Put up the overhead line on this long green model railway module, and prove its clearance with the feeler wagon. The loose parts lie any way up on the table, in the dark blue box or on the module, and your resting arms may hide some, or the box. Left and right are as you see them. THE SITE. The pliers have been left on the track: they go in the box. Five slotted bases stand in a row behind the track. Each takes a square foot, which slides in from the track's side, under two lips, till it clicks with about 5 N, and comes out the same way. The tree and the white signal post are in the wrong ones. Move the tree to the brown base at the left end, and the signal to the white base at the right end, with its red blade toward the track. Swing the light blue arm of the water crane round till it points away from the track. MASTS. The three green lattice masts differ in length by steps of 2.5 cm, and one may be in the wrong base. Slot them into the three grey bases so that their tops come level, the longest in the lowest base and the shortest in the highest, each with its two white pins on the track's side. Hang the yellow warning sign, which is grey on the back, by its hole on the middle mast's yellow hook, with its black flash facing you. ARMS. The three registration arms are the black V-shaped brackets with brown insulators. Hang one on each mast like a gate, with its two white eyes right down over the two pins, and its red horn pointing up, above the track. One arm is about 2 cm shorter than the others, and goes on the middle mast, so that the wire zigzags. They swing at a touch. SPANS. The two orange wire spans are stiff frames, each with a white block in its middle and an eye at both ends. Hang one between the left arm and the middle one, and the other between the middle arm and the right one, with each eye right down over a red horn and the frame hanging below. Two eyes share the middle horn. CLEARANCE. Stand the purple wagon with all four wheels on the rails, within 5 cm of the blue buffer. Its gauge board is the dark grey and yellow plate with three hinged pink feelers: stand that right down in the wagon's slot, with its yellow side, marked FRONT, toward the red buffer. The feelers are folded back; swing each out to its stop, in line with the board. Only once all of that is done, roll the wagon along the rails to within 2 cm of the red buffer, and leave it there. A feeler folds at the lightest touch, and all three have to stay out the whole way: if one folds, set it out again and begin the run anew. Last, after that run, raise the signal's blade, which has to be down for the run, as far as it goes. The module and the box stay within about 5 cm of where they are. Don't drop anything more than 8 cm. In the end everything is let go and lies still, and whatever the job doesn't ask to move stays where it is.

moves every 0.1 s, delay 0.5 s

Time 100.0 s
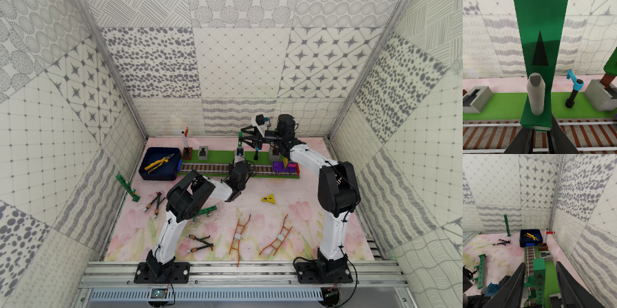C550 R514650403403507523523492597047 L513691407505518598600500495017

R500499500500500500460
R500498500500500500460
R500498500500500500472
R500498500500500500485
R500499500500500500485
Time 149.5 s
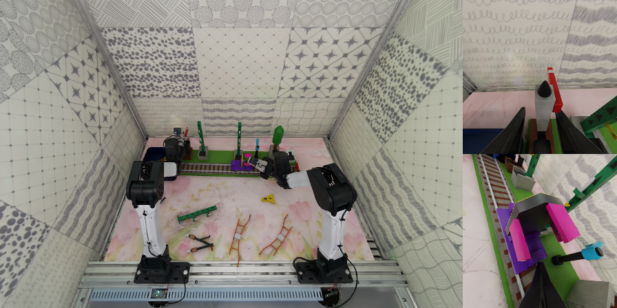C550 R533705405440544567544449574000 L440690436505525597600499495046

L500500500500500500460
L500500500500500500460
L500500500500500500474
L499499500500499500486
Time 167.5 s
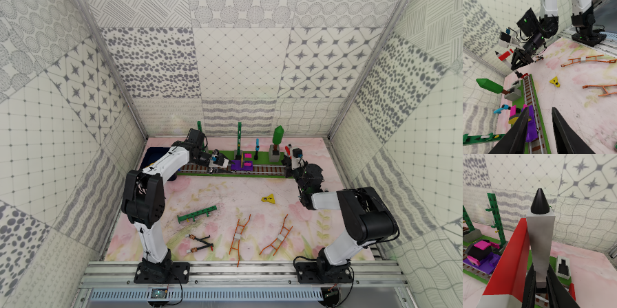C550 R569676395475508596596491526016 L507668370592538490472548417035

R519506519499510503490
R514506519500507503490
R511506521501505502490
R511505519501505502490
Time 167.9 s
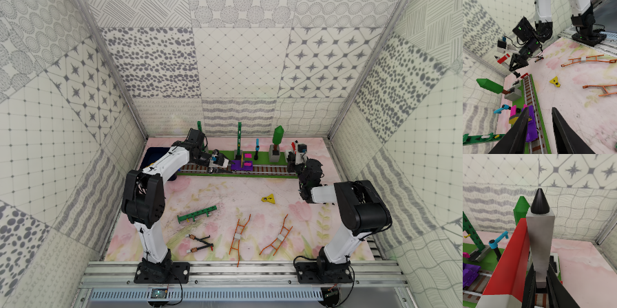C550 R580681404492514599600497508016 L507668370592537491472548417035

R510501516502504502490
R509497515503504502490
R508497514503503501490
R508498513503504501490
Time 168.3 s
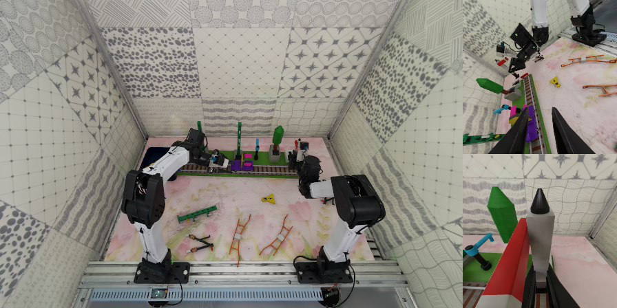C550 R584685409500518598600499500016 L507668370592537491472548417035

R507498513503503501490
R507497513504503501490
R506494511504503501490
R506492509504503501490
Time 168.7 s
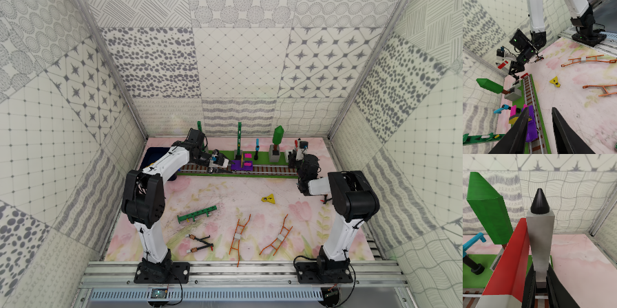C550 R586688412502519598600500498016 L507668370592537491472548417035

R506489507505503501490
R505489507505502502490
R505489507505502502490
R505489507505502501490
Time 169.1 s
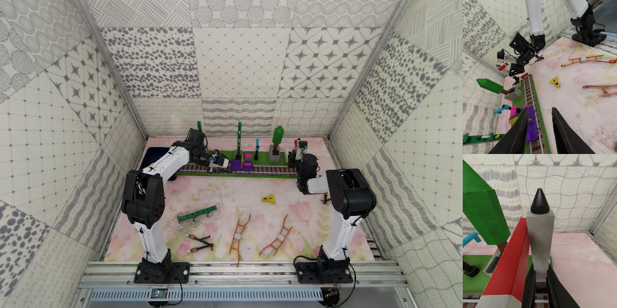C550 R587690414504520598600499497016 L507668370592537491472548417035

R504490506504502501490
R503493504503501501490
R501497502
hold
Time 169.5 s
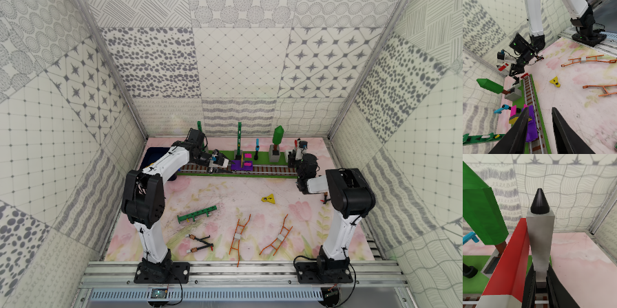C550 R587691415504520598600500496016 L507668370592537491472548417035

hold
hold
hold
hold
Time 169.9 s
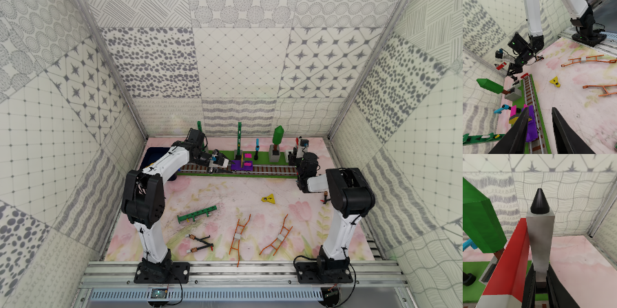C550 R588688416506517598600501494016 L507668370592537491472548417035

R498503500
R496506500498499500490
R495508500497499500490
R495509499497498500490
R494511499496498501490
R494514499495498501490
R493513499495498501490
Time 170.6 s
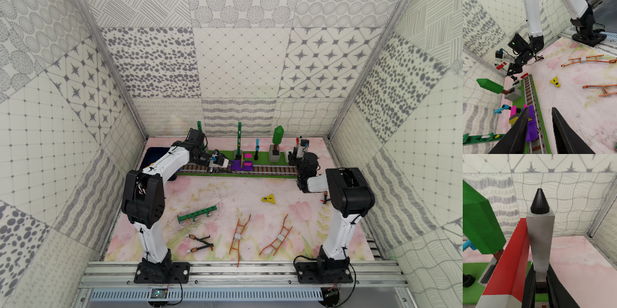C550 R588688416506517598600501494016 L507668370592537491472548417035

R494511499496498500490
R494509498496498500490
R495508498497498500490
R495507498497498500490
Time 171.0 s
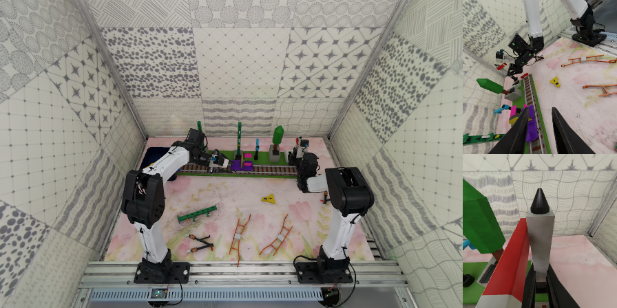C550 R588689417506517598600501494016 L507668370592537491472548417035

R495507498497498500490
R496507498497499500490
R497506498
R498504499
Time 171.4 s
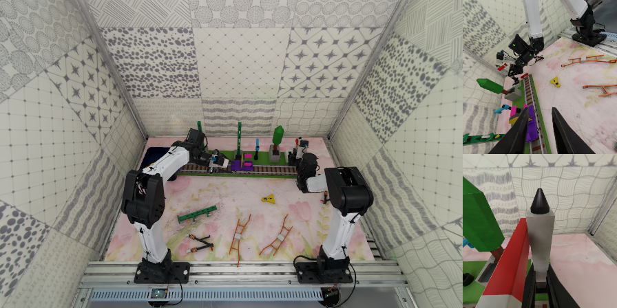C550 R588690417506518598600502494016 L507668370592537491472548417035

R498503499
R498502499
R498501499
hold
hold
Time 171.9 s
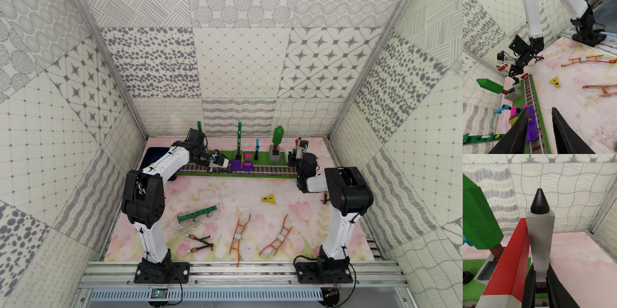C550 R588692416506520598600502494016 L507668370592537491472548417035

hold
hold
R500505500
R499509501499499500490
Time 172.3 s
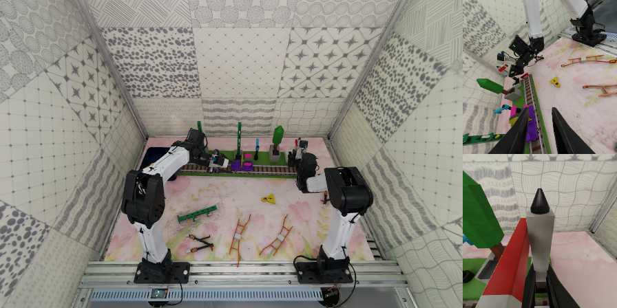C550 R588692416505521598600502494016 L507668370592537491472548417035

R500511501
R501508502500500499490
R503503502
R503501502
R502503503502500499490
R502505502
R502505502
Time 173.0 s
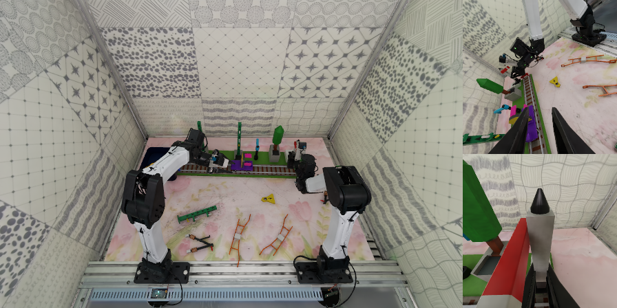C550 R588696416505524597600501494016 L507668370592537491472548417035

R502505501
R503505501
R503505500
R502505500
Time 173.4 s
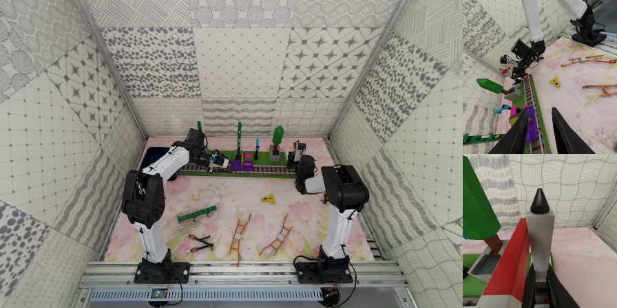C550 R587697417505522597600502495016 L507668370592537491472548417035

R502505500
R501505500
R501504500
R500504500
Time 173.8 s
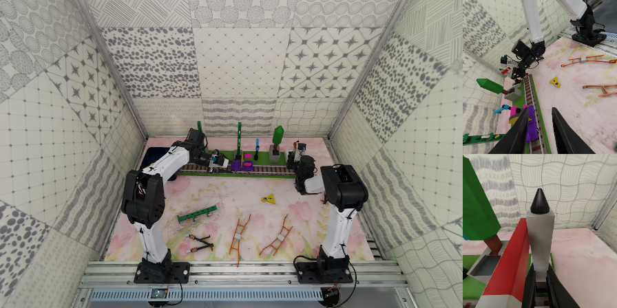C550 R587697417505521598600502495016 L507668370592537491472548417035

R500504500
R500504500
R500504500
R500504499
R500504499
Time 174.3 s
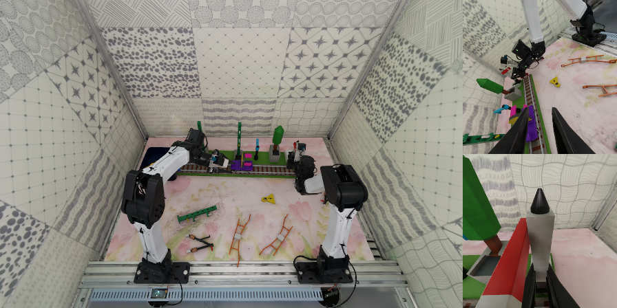C550 R587697417505521598600501495016 L507668370592537491472548417035

R500504499
R500506502
R501508505
R501508508
R501508509
R502509508
R502508507
R502508506498500500490
R501508506
R500506506499500500490
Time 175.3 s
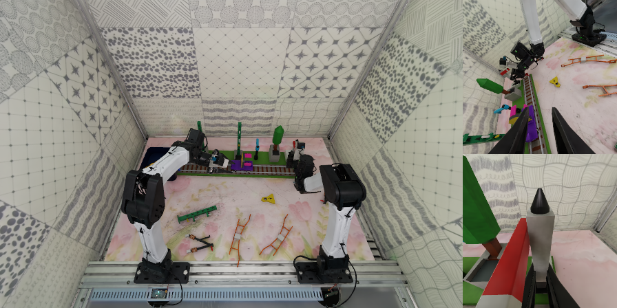C550 R587697419504520598600501495016 L507668370592537491472548417035

R500505505500500500490
R500505502
R500504501
R500505500
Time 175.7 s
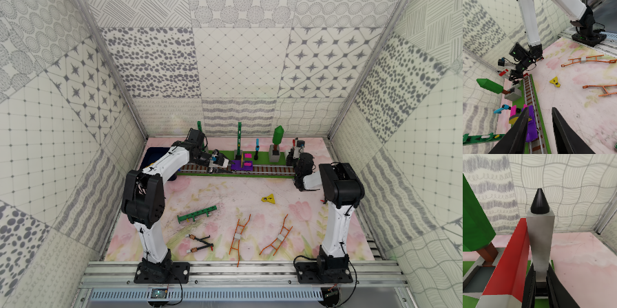C550 R588697422505520598600500495016 L507668370592537491472548417035

R500505499
R500505499
R500505499
R500505499
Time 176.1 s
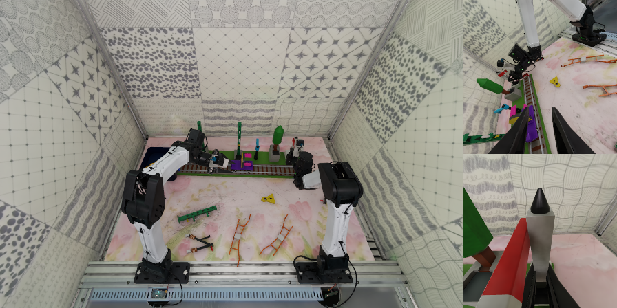C550 R588697424505519598600500495016 L507668370592537491472548417035

R500505499
R500504499
R500504499
R500504499
R500504499
R500504499
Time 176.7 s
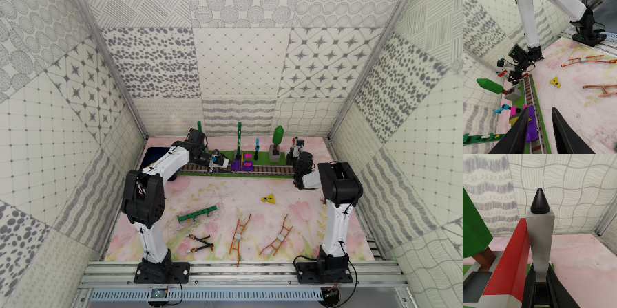C550 R588697424505518598600500495016 L507668370592537491472548417035

R500504502
R501503506500500500490
R501502509501500500490
R501501510
R500501509501500500490
R500500509
R500500509
R500499510
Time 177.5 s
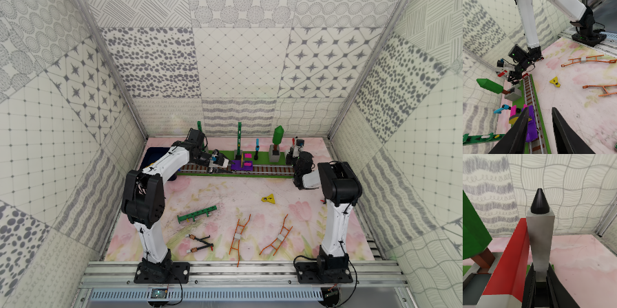C550 R588697425505518598600500495016 L507668370592537491472548417035

R500499508
R499500504
R500500502
R500500502
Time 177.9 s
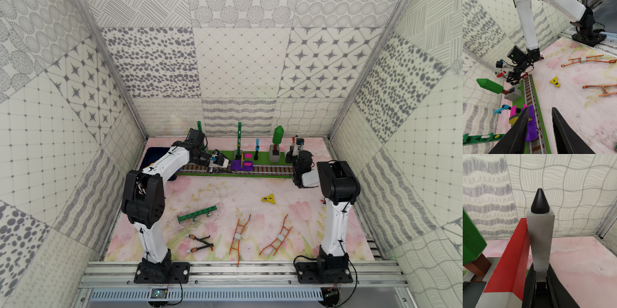C550 R588697428505516599600501495016 L507668370592537491472548417035

R500499502
R500500502
R499499502
R499499502
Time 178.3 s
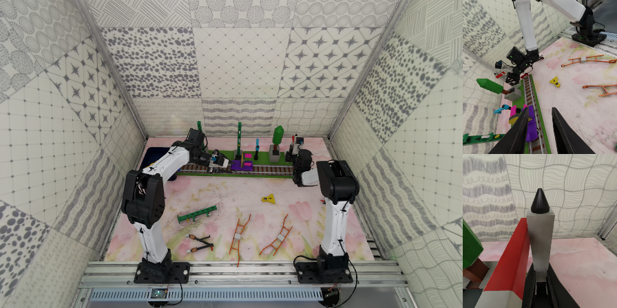C550 R588697429505516599600501495016 L507668370592537491472548417035

R500500502
R500499502
R500499502
R500499502
R500499502
R500498501
R500497500
R500497500499500499521
R500498500499500499521
R500497500499500499518
R501491501
R501491501
R501491501
R500490496
R498490491
R498489481
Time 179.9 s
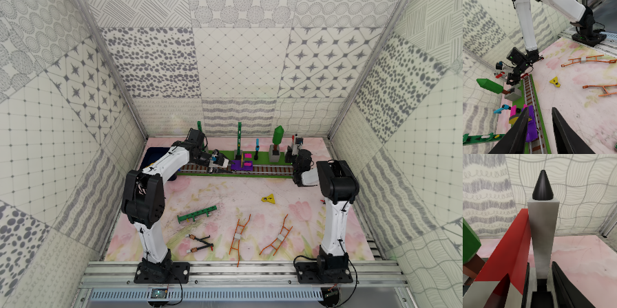C550 R588699429504519598600501496035 L507668370592537491472548417035

R499487473
R494468466503500500539
R488446463506500500539
R481417464511501501521
R486419479515502501500
R487426477513503502500
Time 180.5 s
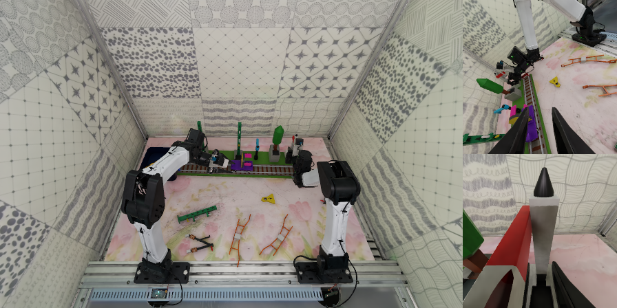C550 R588699427504520598600500496035 L507668370592537491472548417035

R482441476509504502500
R472442471507504502500
R465447490510503503500
R469462508511504504500
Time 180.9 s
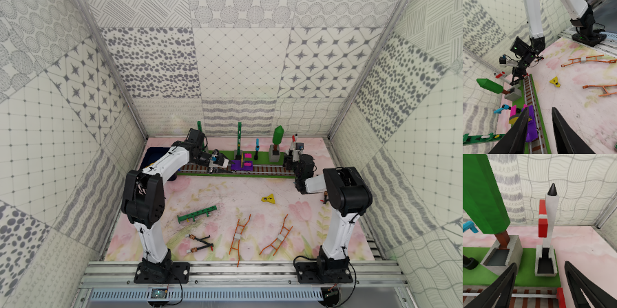C550 R584696414502528596600499498073 L507668370592537491472548417035

R478478522510506504500
R490483519509507504500
R497482519509506505500
R500477519511505505500
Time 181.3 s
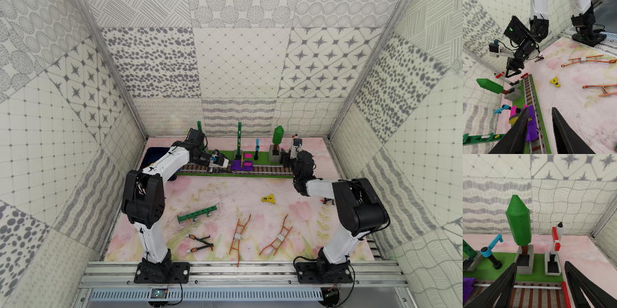C550 R574678407501521598600497500073 L507668370592537491472548417035

R500475523511504506500
R500477521511504506500
R500476517511503506500
R500475515511503506500
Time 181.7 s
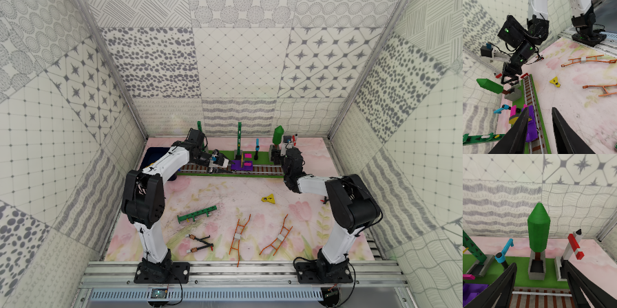C550 R566678411501521598600496499073 L507668370592537491472548417035

R501473514512503505500
R501473514512503505500
R502473514512503505500
R502472513512503506500
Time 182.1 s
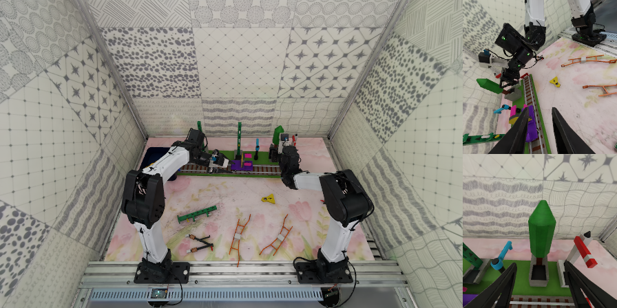C550 R564680416503521598600496498073 L507668370592537491472548417035

R503470511512503506500
R504468509512503506500
R504468507512503506500
R505469507512503505500
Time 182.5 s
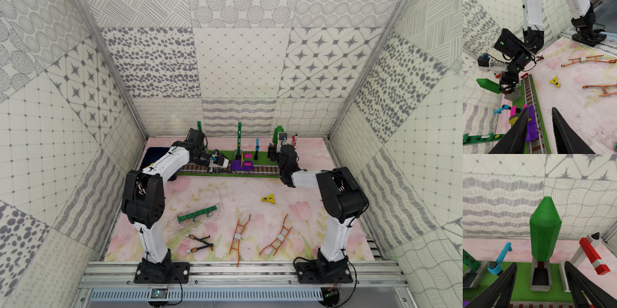C550 R564682418503522598600496498073 L507668370592537491472548417035

R505470506512503505500
R505470506512503505500
R504472505511503505500
R503476504509502504500
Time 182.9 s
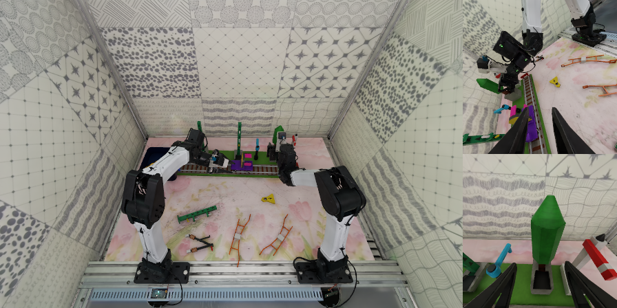C550 R563682420503522598600496498073 L507668370592537491472548417035

R502483502507502503500
R501489501504501502500
R500493500
R500497500
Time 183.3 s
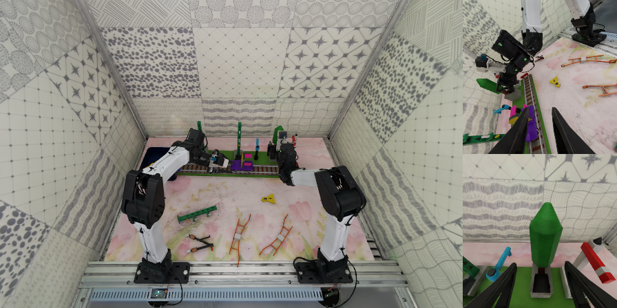C550 R564680421504518598600497497073 L507668370592537491472548417035

hold
hold
hold
R501499508
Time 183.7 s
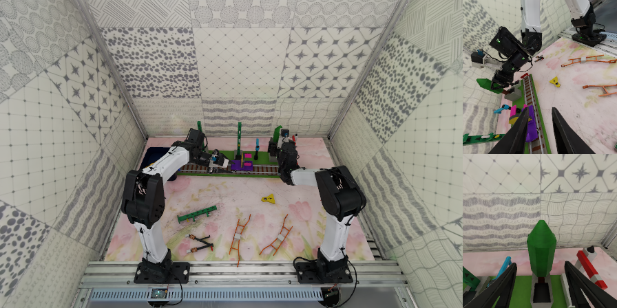C550 R564675422505512599600501495073 L507668370592537491472548417035

R502499514499501500500
R502501514
R501513514496501499500
R500524511493500498500
R500526512493500498500
R501523509493500498500
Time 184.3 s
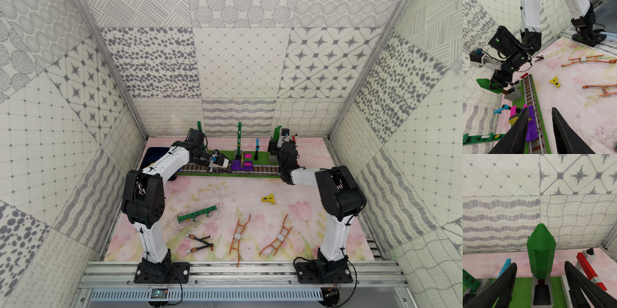C550 R564674422505511599600501495073 L507668370592537491472548417035

R500520508494499499500
R499518508495499499500
R498519509495499499500
R498521509495499499500
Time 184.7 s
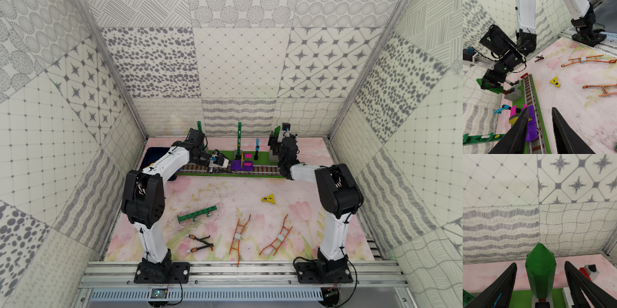C550 R565670427507507600600503493073 L507668370592537491472548417035

R498521506494499498500
R499520503494498498500
R498518501494498498500
R498517501495498499500
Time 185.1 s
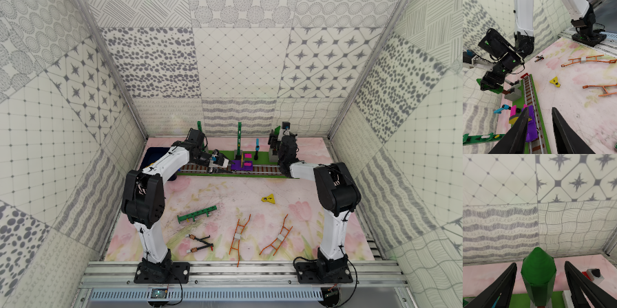C550 R566670430508508599600503492073 L507668370592537491472548417035

R498517501495498499500
R497516501495498499500
R497515501496499499500
R498512501497499499500
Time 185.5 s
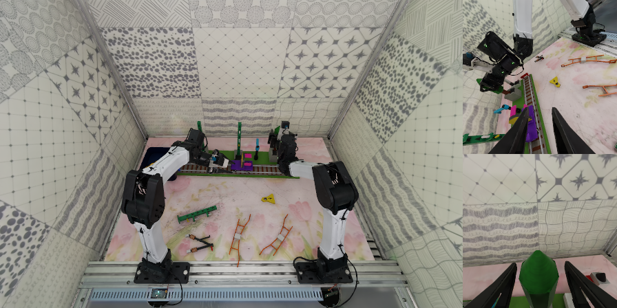C550 R566671432508508599600503492073 L507668370592537491472548417035

R498507500
hold
R499498500
R500498500
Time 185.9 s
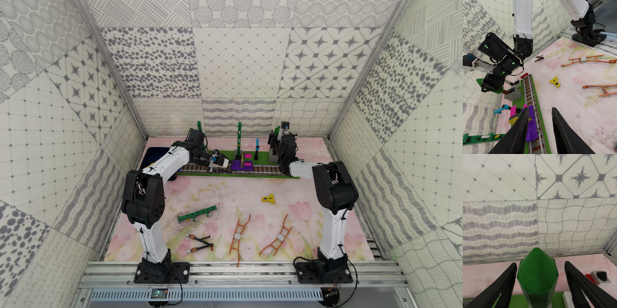C550 R566672432508510599600502492073 L507668370592537491472548417035

R500498500
R500498500
hold
R500498500
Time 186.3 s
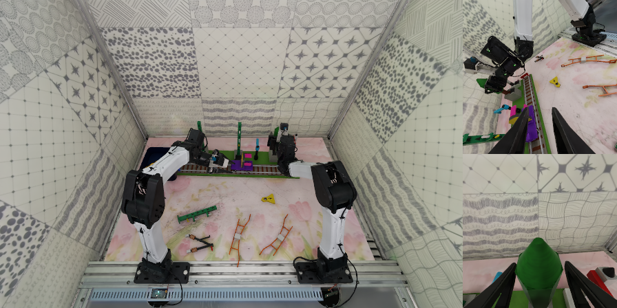C550 R566676432507513599600501493073 L507668370592537491472548417035

R500498500
R500498500
hold
R500498500500500500460
R500498500500500500460
R500498500500500500460
R500498500500500500460
R500498500500500500460
R500499500500500500460
R499495503499500499490
R499491506498500499490
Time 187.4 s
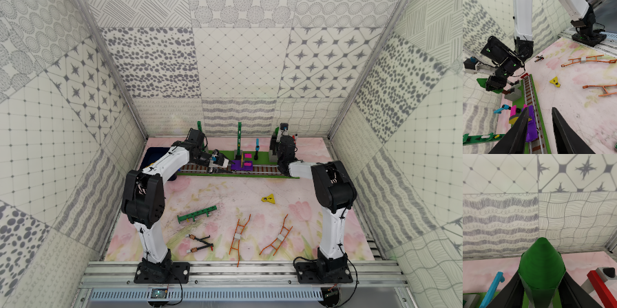C550 R566676432507513599600501493044 L507668370592537491472548417035

R499491505
R500491503
R498491501
R496491499501499500490
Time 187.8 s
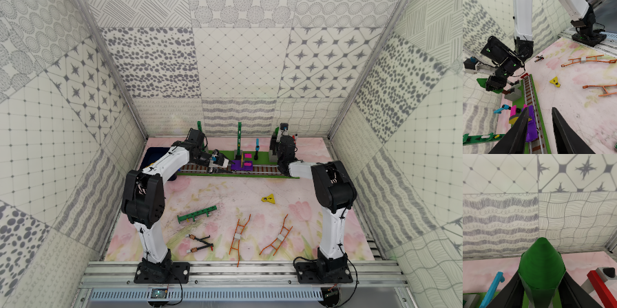C550 R566676432507513599600501493044 L507668370592537491472548417035

R496491496
R497492494
R498493492
R498495490
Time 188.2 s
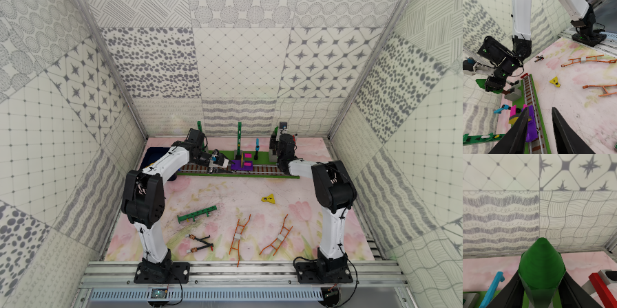C550 R565676433507516599600499493044 L507668370592537491472548417035

R499497488500500500490
R499499486
R498499487
R497500488
R497502488498499499490
R497502488
R497502489
R497502490
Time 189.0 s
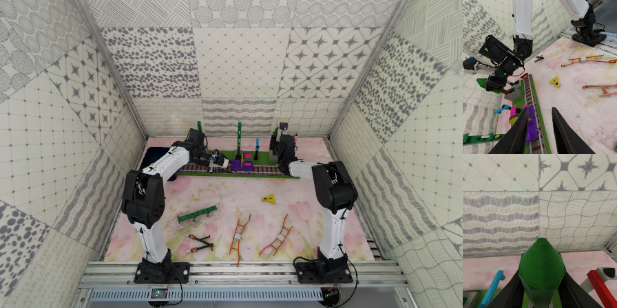C550 R565676432507515599600500493044 L507668370592537491472548417035

R497502491
R498502491
R498502491
R498502493
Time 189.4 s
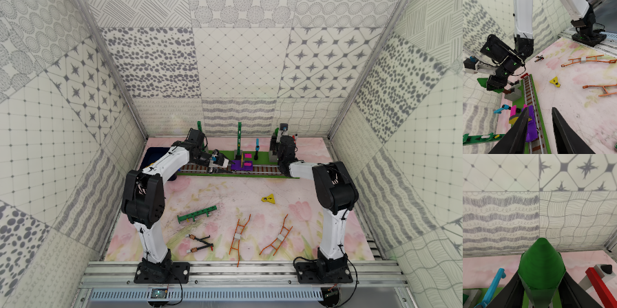C550 R565676431506515599600500494044 L507668370592537491472548417035

R498502496
R498502498
R499502499
hold
hold
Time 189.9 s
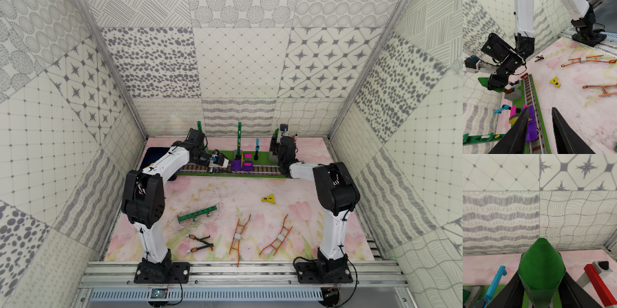C550 R565676429506515599600500494044 L507668370592537491472548417035

R499501495 L497511507499500498531
R499501490498500500490 L494521514499501497531
R499501486 L503524513499501497517
R499502486498501500490 L514526510
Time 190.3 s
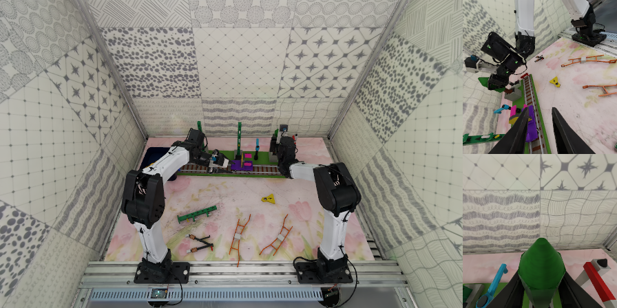C550 R565676429506516599600499494044 L507668370592537491472548417035

R499496479500501501490 L516516505
R501491472502501502490 L512509503
R502480468503501502490 L506508503
R503468470505502503490 L502508503
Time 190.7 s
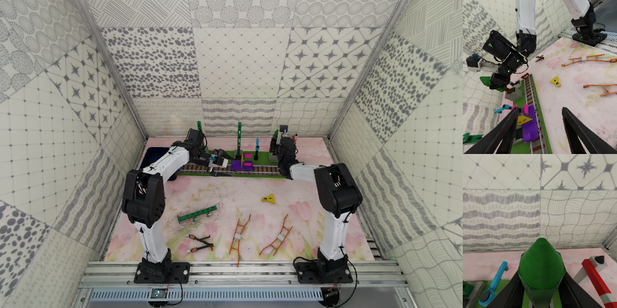C550 R564676426506517598600499494044 L507670371593537491472549417066

R504467482506503503490 L502509502
R496467482508497502490 L502509501497500500500
R488473478509490500490 L501509501497500500500
R485482479507488499490 L501508500
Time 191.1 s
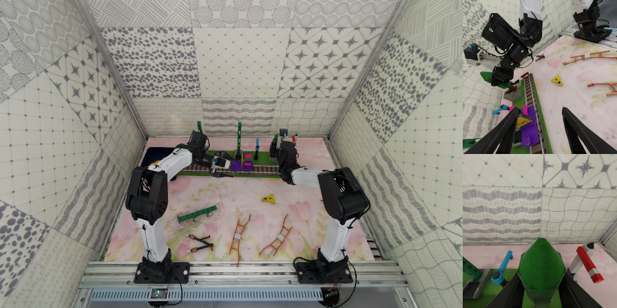C550 R563676418505519598600497496044 L509673373593535491473550418066

R478476477510484498490 L501505500
R474468476514481498490
R477469480514483499490
R474468479515481498490
